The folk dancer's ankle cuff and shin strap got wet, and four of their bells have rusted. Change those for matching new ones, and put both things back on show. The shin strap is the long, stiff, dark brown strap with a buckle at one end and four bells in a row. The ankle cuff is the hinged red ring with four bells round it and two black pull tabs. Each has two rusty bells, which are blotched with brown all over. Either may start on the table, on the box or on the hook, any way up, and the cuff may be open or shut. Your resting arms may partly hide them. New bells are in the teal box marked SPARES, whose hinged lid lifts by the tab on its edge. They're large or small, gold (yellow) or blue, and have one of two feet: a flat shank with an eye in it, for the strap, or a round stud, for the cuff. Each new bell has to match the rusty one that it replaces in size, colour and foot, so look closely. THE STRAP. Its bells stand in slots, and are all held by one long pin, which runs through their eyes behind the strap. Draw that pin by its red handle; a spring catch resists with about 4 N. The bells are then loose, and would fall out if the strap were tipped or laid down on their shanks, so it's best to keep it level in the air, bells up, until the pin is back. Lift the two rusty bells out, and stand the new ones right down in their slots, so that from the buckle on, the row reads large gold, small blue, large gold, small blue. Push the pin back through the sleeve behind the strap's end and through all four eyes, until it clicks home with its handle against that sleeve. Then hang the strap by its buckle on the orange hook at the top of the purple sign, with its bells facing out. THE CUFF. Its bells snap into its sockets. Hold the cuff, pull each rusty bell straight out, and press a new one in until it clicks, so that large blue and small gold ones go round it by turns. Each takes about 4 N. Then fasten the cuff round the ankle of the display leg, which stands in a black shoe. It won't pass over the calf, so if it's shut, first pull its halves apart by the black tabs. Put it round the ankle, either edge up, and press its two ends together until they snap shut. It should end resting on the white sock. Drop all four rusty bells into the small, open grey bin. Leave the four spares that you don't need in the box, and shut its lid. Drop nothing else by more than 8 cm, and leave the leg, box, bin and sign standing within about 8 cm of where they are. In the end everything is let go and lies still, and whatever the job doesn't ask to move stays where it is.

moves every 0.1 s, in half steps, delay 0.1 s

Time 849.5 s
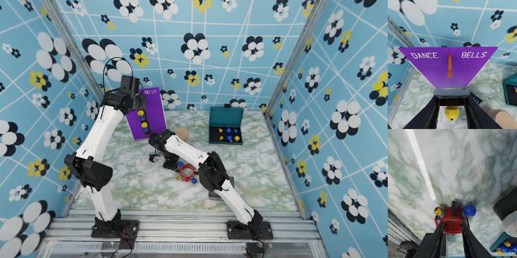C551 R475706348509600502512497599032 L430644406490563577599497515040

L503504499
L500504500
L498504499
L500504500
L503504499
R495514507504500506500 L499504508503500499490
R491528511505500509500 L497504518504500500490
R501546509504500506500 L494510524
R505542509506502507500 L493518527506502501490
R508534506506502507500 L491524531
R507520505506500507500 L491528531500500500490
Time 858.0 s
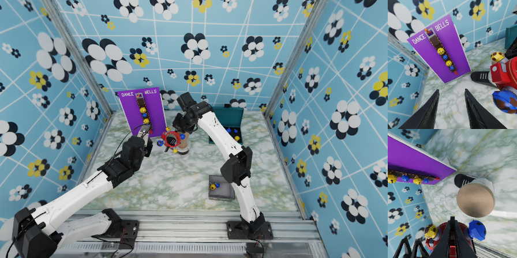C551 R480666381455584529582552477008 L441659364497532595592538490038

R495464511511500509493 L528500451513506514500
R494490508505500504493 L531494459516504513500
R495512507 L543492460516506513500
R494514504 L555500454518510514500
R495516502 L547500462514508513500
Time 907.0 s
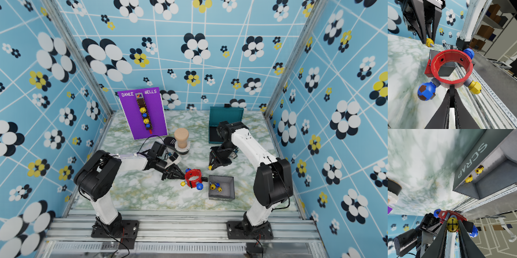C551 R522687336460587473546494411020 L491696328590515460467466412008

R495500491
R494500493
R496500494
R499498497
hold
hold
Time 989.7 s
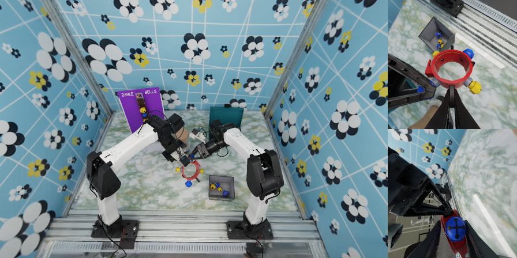C551 R496675346414544475528583548041 L490679340542587476425519437008

R509474530506500501500 L497504492
R508486501 L498504495
R511500500517492501500 L510508507496490489493
R514508508534486506500 L523512518495480481493
R521518516549482508500 L519524526490468472493
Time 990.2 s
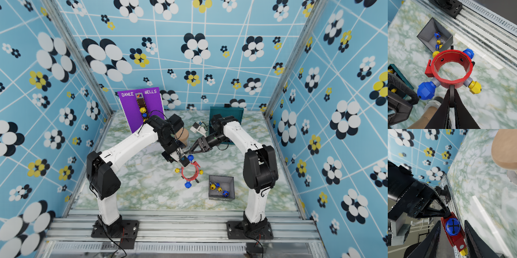C551 R497673351414544475527582551041 L489680339543586474426517435008

R530530522556480507500 L519522532490460467493
R536536522559478506500 L514520532489458465493
R539542521559476506500 L515518535492458464493
R538544518559476506500 L515518537492458462493
R539544517559476504500 L514518539492458464493
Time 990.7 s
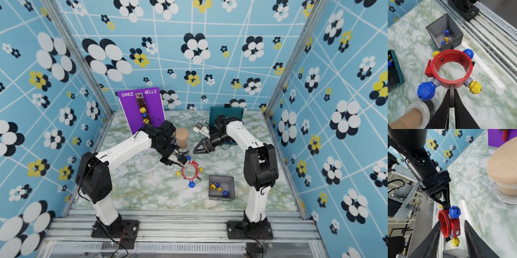C551 R502677355413545479515564575041 L487689341559577477446516417008

R539544517559476504500 L513514540492458464493
R537542520561476505500 L514512543492458462493
R536544522561476505487 L509512541492460464493
R535546524561476505487 L502514540492460464493
R531548524559478504492 L499512543493462466493
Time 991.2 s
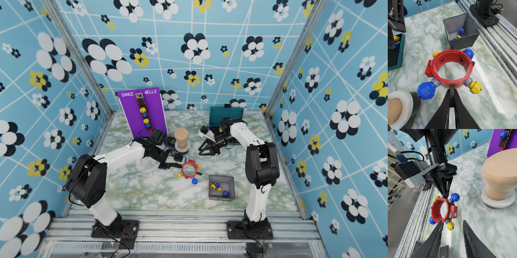C551 R508683358413547484502537593033 L484699344574566487473510404008

R527548523557480505500 L497508542492464468493
R521536518542484503500 L503492538498474473493
R510532511537486501500 L504482541500476474493
R501530507530488500500 L502480540502476475493
R497530501529490499500 L499484539501476477493
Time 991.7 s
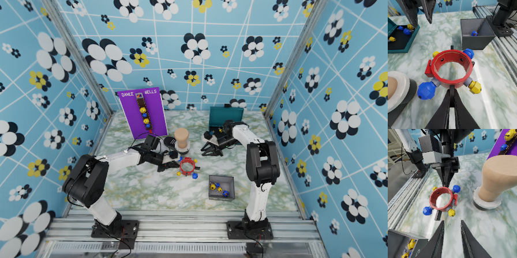C551 R511689360413547487492511599029 L481704348582557497495502400008

R499522502522492499500 L499482532502482479493
R500512504518494499500 L502474531505484483493
R500500504514496497500 L501472529505486483493
R499500502510496498500 L495476526505484485493
R500500500508498497500 L493476525505484485493
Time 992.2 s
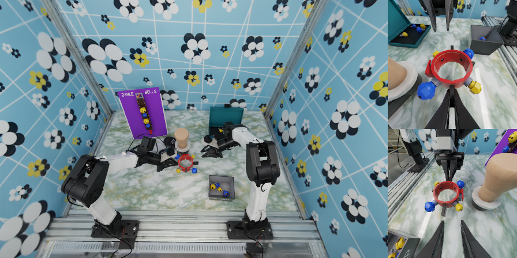C551 R511693361413547489489503599029 L478705352586551505508496400008

R501500498505498498500 L496474524506486485493
L501472522509492489493
R499496497 L505474518511496490493
R499496497 L506476516512498492493
R499494497 L506476516512498492493
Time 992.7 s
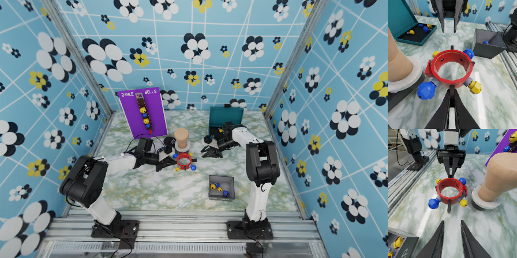C551 R511693361413548489488501599029 L477705353587549509514492401008

R500494500 L505478513512498492493
R500494500 L505480513511500494493
R500494500 L504486511511500496493
R500494500 L503492508507500499493
R500496500 L500496504
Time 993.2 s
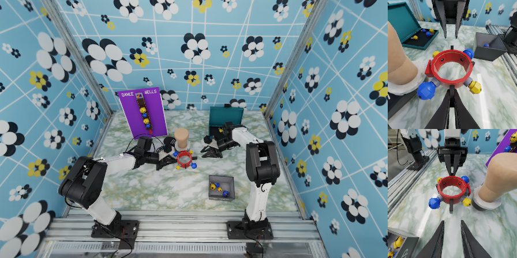C551 R511693360413548489488500599029 L477702355588546511515496401008

hold
hold
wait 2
R487506505501504498500
R474512510503506499500
R465518506503506499500
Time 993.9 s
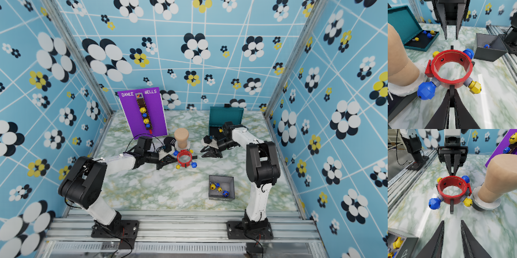C551 R510693360413549490488500599029 L478701355588545512515497401008

R463518506503506499500
R469516506503506499500
R476512509503506499500
R481508509
R484506506
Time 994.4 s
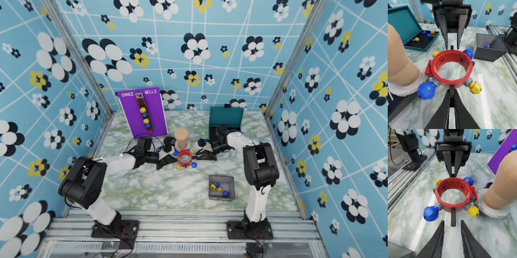C551 R504697359413549491489500599029 L478701355589545512515497401008

R486506503500502500500
R485508500
R485508500
R489508500
R494504504
